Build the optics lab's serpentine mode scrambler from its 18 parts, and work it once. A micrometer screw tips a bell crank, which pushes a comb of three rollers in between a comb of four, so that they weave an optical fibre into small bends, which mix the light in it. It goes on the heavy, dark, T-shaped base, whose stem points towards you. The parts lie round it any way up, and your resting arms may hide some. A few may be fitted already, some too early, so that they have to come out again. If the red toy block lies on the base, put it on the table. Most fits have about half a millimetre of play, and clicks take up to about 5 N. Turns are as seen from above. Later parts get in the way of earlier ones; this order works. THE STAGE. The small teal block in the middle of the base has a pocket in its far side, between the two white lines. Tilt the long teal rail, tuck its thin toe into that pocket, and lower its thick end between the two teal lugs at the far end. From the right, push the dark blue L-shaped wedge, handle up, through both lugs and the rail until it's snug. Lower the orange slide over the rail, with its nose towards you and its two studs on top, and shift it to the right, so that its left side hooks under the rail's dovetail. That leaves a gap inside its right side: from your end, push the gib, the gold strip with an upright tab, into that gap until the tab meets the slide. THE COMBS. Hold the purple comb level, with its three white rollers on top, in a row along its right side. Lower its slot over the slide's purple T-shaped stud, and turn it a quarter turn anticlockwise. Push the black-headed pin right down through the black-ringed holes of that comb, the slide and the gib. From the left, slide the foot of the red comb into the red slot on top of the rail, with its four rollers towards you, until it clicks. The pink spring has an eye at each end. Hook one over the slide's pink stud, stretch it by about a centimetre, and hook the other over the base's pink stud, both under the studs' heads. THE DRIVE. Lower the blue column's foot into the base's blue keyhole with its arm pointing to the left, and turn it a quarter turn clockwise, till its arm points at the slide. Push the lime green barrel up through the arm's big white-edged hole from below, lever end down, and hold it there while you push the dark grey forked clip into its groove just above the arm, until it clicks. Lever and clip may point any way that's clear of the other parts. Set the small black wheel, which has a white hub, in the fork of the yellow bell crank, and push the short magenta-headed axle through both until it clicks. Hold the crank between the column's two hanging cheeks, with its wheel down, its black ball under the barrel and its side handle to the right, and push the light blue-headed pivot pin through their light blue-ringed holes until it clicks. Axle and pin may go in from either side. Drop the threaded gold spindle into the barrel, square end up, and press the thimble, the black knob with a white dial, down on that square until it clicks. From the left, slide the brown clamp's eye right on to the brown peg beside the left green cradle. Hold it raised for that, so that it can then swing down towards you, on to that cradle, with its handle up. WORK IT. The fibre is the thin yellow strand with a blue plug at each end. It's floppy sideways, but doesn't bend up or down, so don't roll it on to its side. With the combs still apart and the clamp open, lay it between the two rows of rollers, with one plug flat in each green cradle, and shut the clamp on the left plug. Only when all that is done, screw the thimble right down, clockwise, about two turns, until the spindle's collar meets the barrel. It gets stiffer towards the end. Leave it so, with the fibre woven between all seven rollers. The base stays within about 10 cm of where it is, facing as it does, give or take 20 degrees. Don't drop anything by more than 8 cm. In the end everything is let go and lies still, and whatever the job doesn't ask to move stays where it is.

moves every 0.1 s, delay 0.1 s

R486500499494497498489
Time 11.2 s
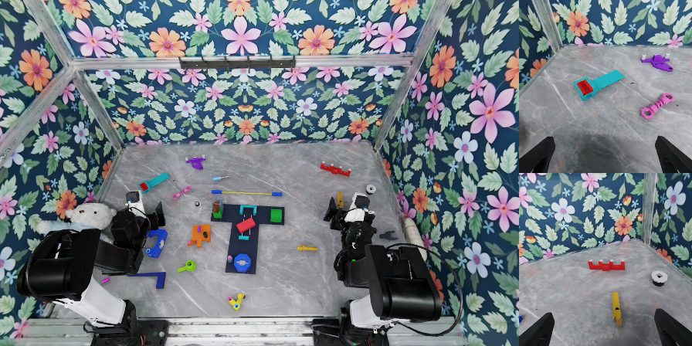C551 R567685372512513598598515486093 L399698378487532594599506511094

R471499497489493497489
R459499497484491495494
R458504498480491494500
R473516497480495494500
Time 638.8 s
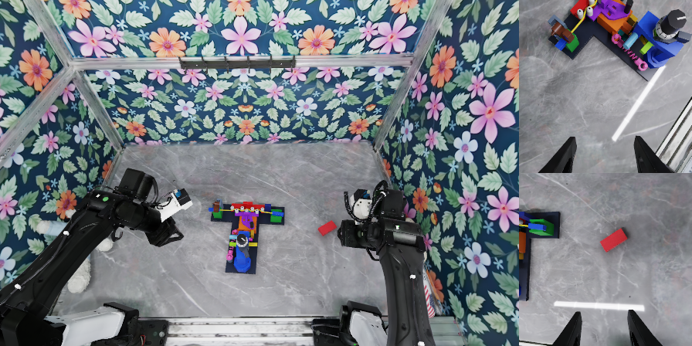C551 R557675338481587546598521500043 L437674342541589522562491422054

L484500509495469486500
L484500510495469486500
L483500510496469486500
L483499510496470486500
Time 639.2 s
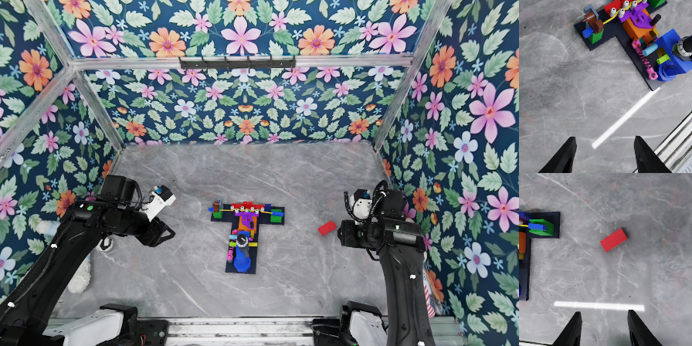C551 R557675338481587546598521500043 L430674342541586530579482442054

L484499510497471487500
L486499510497474488500
L490500510497478489500
L494500510498484491500
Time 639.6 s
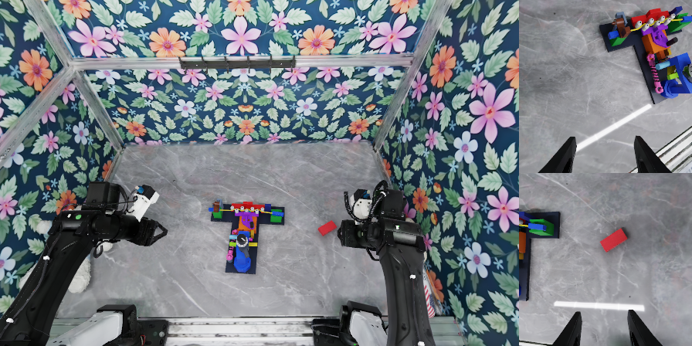C551 R557675338481587546598521500043 L424674343540584538589474462054

L495500510498486492500
L495500509499486492500
L493500509499485492500
L492500509499485492500
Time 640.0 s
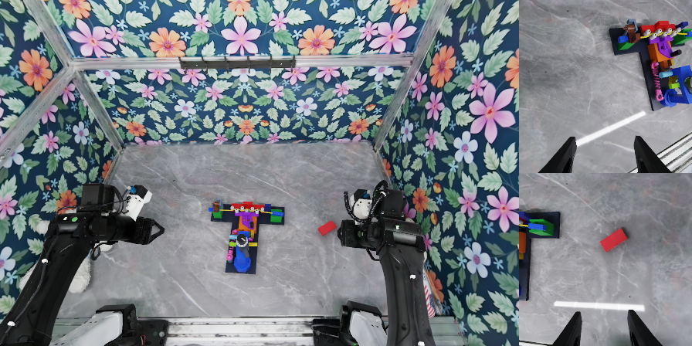C551 R557675338481587546598521500043 L421675343539583540591470472054

L492500510499485492500
L495500509499488493500
L499500509500491494500
L501500509500494495500
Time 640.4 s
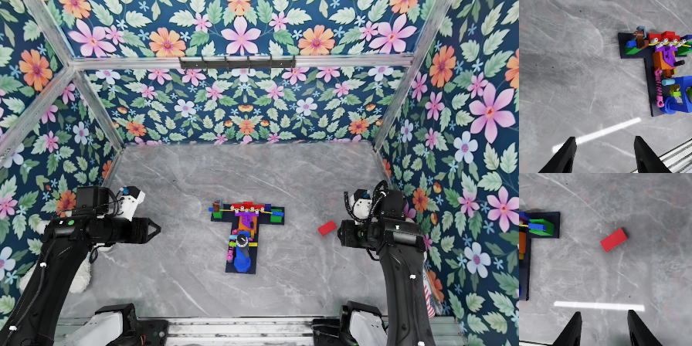C551 R557675338481587546598521500043 L419675343538582543592468480054

L501500508500494496500
L501500508500495496500
L500500508500495496500
L501500507500496497500
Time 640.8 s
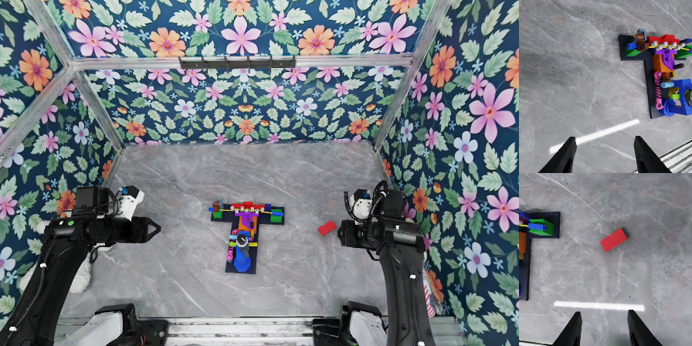C551 R557675338481587546598521500043 L419674344538581544592466482054

L500501505500497497500
L500501503
hold
hold
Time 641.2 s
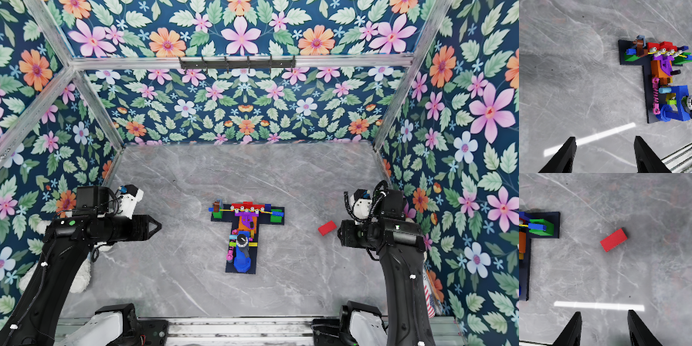C551 R557675338481587546598521500043 L420675345539580545592464484054

hold
hold
hold
hold
